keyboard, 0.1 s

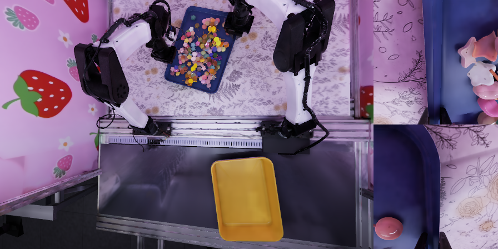R 103 666 410, 0 100 -3, 95 -1 -33, 11. L -201 665 320, 3 100 -3, 94 -4 -33, 10. Camera 701, -17 98 2, 98 17 0

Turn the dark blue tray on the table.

R> x11 L> x10
